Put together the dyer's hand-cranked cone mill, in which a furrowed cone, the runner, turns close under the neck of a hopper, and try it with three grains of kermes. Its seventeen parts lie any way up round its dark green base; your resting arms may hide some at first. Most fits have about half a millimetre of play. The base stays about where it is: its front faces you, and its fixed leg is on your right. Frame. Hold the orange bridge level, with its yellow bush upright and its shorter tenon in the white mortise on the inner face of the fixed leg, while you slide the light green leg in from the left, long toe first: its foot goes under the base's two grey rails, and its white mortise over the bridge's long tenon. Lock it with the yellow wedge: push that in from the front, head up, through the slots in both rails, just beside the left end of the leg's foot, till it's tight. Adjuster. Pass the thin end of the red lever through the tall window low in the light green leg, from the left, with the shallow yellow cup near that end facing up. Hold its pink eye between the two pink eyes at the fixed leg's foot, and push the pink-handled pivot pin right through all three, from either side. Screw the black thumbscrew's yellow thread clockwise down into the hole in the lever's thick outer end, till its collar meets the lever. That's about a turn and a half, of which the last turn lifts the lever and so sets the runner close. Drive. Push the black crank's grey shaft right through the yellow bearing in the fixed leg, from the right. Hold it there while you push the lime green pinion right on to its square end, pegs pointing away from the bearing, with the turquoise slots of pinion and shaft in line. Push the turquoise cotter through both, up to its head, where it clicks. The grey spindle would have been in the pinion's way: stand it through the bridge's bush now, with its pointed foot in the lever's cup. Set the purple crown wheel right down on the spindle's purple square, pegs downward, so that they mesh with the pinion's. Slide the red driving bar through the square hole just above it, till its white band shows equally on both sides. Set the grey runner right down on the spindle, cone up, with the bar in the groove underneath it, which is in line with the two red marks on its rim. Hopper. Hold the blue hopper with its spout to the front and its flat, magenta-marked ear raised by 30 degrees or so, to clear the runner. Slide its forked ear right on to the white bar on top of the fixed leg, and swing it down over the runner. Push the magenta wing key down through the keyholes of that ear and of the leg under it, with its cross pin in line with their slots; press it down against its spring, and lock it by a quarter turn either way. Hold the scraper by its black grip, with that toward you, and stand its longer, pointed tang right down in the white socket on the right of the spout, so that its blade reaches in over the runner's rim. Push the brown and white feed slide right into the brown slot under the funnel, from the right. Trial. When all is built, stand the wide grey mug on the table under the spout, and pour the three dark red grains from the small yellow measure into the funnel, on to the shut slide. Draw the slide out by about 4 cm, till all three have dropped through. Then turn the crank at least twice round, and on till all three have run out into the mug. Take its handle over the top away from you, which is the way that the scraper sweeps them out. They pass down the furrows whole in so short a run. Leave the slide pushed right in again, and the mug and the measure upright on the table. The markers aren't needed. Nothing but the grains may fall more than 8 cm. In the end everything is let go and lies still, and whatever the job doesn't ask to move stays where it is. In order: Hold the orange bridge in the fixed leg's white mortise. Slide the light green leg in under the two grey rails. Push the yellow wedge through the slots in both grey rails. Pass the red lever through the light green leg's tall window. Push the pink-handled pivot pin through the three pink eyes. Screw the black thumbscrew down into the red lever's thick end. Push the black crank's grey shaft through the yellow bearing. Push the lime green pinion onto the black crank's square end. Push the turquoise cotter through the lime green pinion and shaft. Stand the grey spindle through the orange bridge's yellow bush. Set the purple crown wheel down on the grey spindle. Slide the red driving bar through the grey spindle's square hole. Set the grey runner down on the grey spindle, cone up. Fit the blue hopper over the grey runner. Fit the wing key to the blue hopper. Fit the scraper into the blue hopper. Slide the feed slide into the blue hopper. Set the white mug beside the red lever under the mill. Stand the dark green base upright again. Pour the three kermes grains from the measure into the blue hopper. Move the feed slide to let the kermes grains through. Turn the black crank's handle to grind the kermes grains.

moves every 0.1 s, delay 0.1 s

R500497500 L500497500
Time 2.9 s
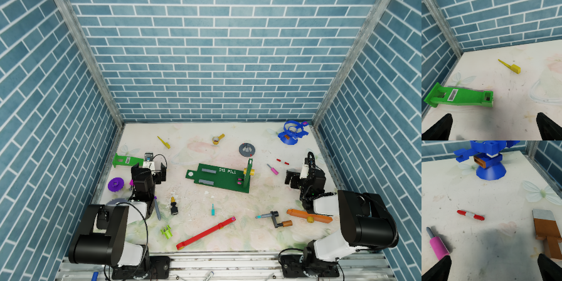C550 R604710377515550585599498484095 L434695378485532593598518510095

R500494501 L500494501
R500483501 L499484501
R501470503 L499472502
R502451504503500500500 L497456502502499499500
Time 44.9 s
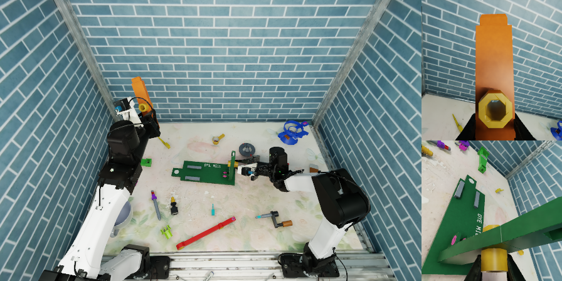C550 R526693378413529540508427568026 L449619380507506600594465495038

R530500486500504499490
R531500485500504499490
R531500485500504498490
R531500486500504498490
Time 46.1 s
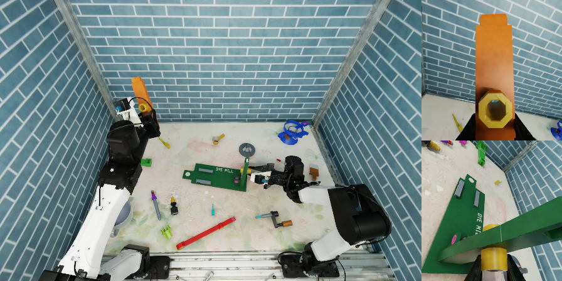C550 R540693370417530547513427568026 L449619380507506600594465495038

R522500490500504499490
R522500490500504499490
R521500491500503499490
R520500491500503499490
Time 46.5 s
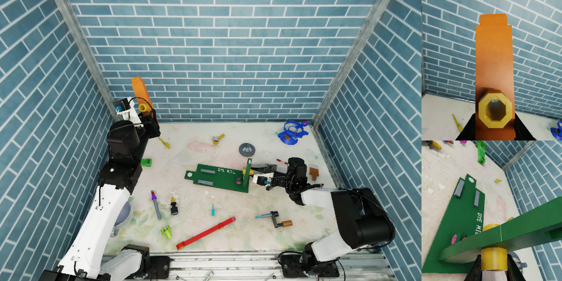C550 R543693368418530548513427568026 L449619380507506600594465495038

R517500492500503500490
R516500493
R514500494
R513500495
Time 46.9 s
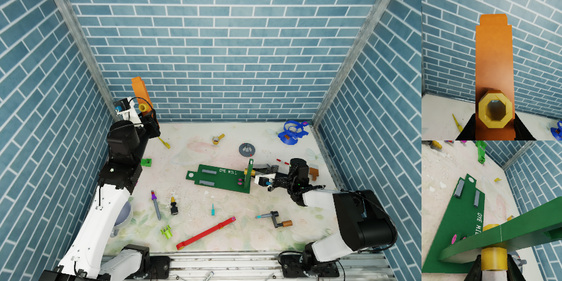C550 R544693368418530549514427567026 L449619380507506600594465495038

R513500495
R514500495
R514500495
R513500495
R510500495
R507500496500501500490
R505500497
R503500498
R500500499500500500490
R499500500
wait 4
R501500501500500501525
R501500501500500501525
R501500500500500500519
hold
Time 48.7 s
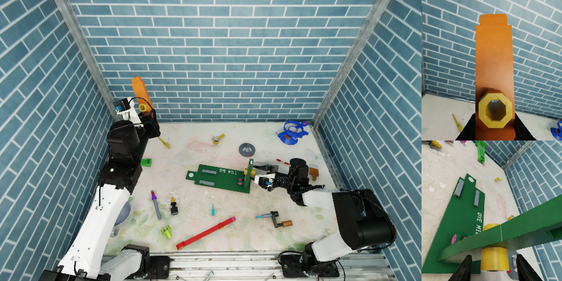C550 R544694368418530549514428568049 L449619380507506600594465495038

hold
hold
hold
hold
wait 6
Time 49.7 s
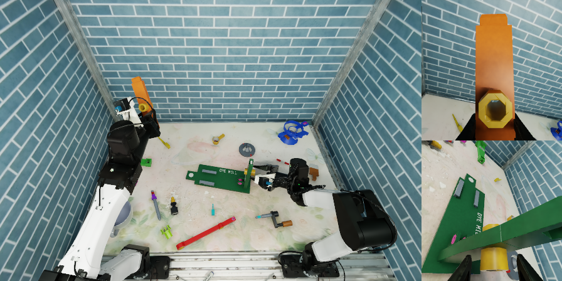C550 R544693368418530549514427567050 L449619380507506600594465495038

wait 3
R504497499501501501500 L507504502498503498490
R509494499 L514507504496505496490
R515491492502500500500 L528518504490511489490
R520491485 L540527504484517483490
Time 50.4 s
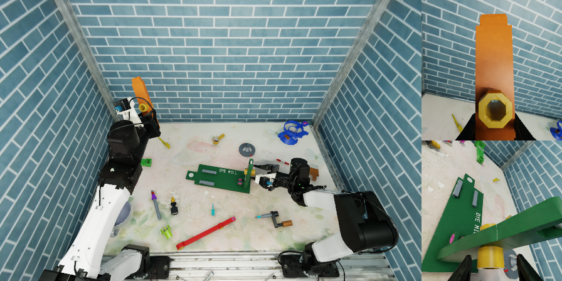C550 R545692368418529550514426566050 L450620380508506599593464495038

R513487469504494498500 L553538498476522476490
R506484457508490497500 L560543492471524472490
R489483442515483495500 L563547484465524470490
R477484435519479494500 L564549477461523469490
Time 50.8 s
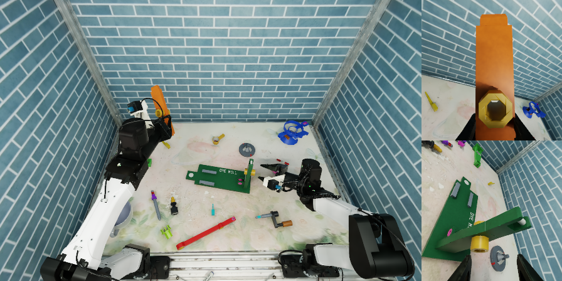C550 R549682361417525551510418557050 L464629380529521593582444487038

R463484438524476493500 L560548470458521469490
R453481444528474493500 L558547463455519470490
R448478452531475496512 L554543457452516472490
R448475457532477498512 L551539453451515474490
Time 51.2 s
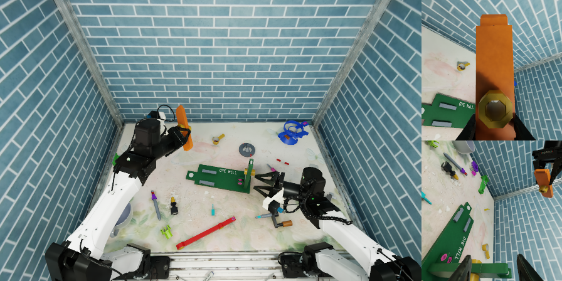C550 R539672344409517537496406533050 L479640375551538577564424495038

R455472464532482502507 L546534448449513476490
R461467469532486505500 L543531445447511477490
R473471481525493506500 L539527441444509480490
R481476490519497505500 L536524438442508482490
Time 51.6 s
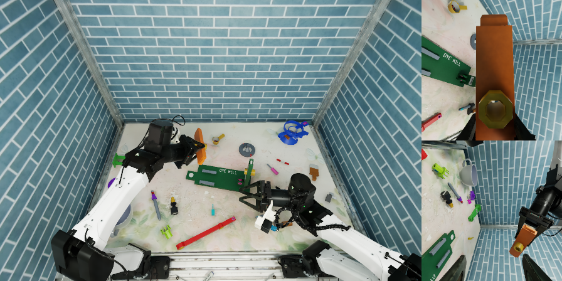C550 R523665327401510513490401503062 L493649363570551550546414523038

R491483501512501504500 L532519436441507485490
R496487505508503503500 L528516434439507487490
R498491507505503502500 L523511433438506490490
R498492506504503502500 L520507432437505492490
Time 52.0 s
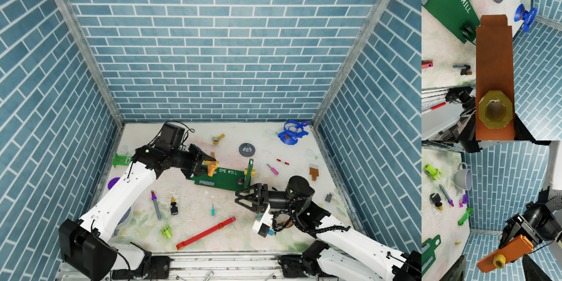C550 R519661323401506509493401490062 L504654348581556516536430562038

R498492506504502502500 L515503435439504495490
R498493505504502502500 L511500438442503496490
R498494504503502502500 L506498448451502498490
R498497504 L502498457459502499490
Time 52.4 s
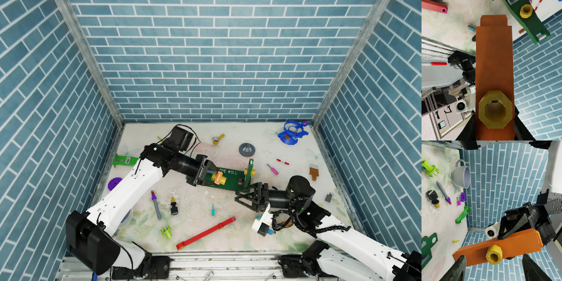C550 R519660324401505510494401487062 L509655336584553491534459585038

R499499502 L500499466468502500490
R499501502 L499500473474503501490
L499501476478503501490
L499501478480503501490
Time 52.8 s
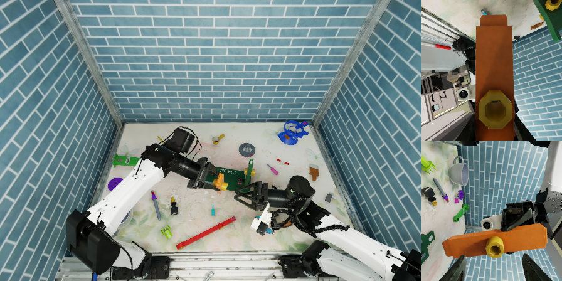C550 R518659325401504512495401486062 L509654332585550484534472590038

L498501478481503500490
L498501478482503500490
L498501480483503500490
L498501483486502501490
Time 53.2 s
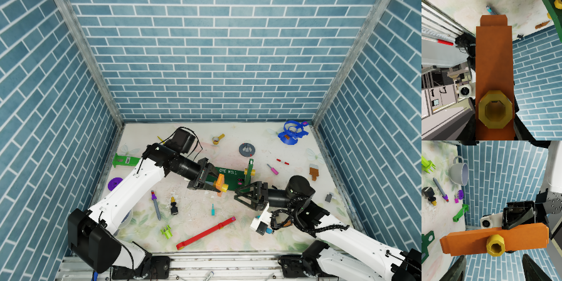C550 R518659325401504512495401486062 L510654330585549480534477591038

L497502487489502501490
L497501490493501501490
L498501494496500501490
L499501497
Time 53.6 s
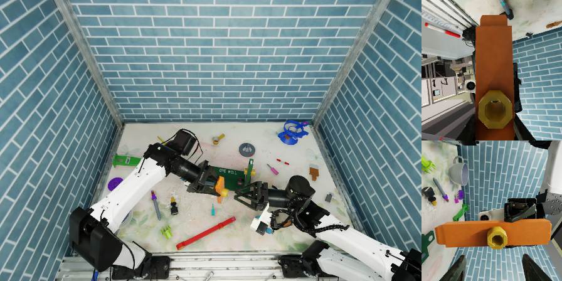C550 R518659325401504512495401486062 L509654327585546474536487592038

hold
hold
hold
hold
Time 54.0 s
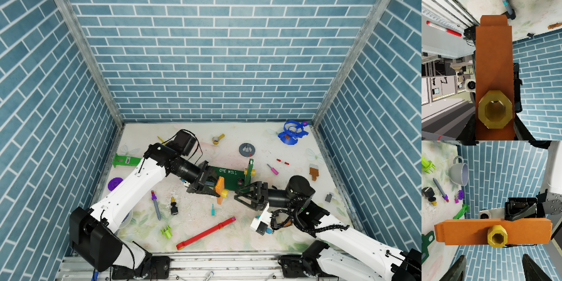C550 R518659325401504512495401486062 L509654327584546473536488593038

R499500499
R497499499
R491498500
R487497502499500500500
R484497504
R483496505
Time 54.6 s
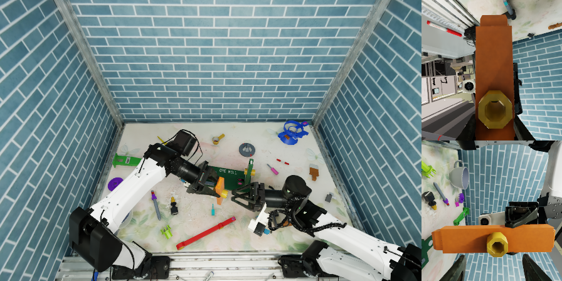C550 R516659324401504509494401487062 L509654326584546473536489593038

R485495505
R487495506
R492494506502502501500
R495495506
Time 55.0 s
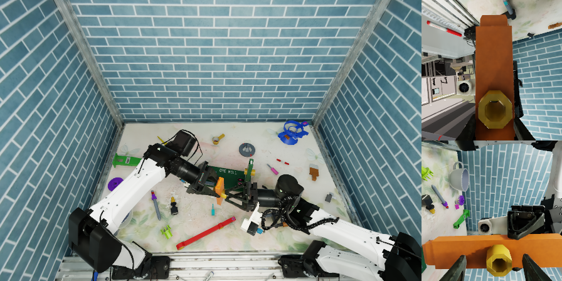C550 R510660324401505509494401489062 L509654326585546473536488593038

R498495504
R499497503
R499497502
R499497502
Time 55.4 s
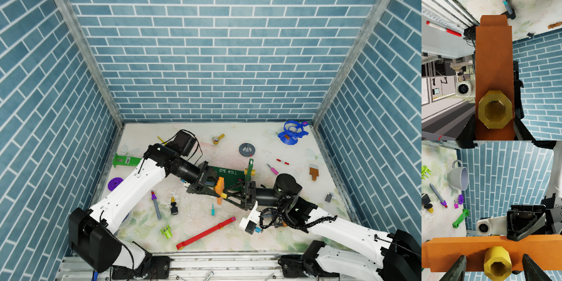C550 R509659325401505509494401489062 L509654326585546473536488593038

R500497502
R500497502
R500497502
R500498502
R500498501
